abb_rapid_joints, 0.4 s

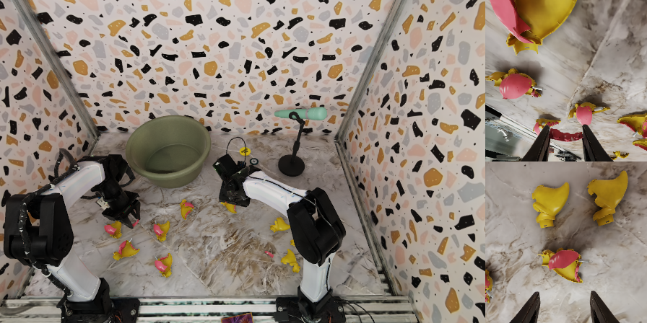R joints 38 105 77 -42 8 47, 340 -72 86, 36 9 -93, -15 -98 -16, 49. L joints -1 98 71 -75 14 -65, 250 259 86, -20 -24 -95, 90 -43 -8, 31. Camera -161 -72 876, 65 -4 -76, -2 -100 3
T_ROB_R: MoveAbsJ [37.8,104.6,76.9,-42.5,7.8,46.8], vmax, fine, tool0;
T_ROB_R: g_MoveTo 49.1;
T_ROB_L: MoveAbsJ [-1.0,98.5,70.8,-74.8,13.7,-65.0], vmax, fine, tool0;
T_ROB_L: g_MoveTo 30.9;

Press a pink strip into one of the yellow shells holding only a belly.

T_ROB_R: MoveAbsJ [25.3,122.6,97.1,-53.7,6.3,29.9], vmax, fine, tool0;
T_ROB_R: g_MoveTo 49.5;
T_ROB_L: MoveAbsJ [6.7,114.5,85.7,-78.6,-6.0,-58.7], vmax, fine, tool0;
T_ROB_L: g_MoveTo 0.0;
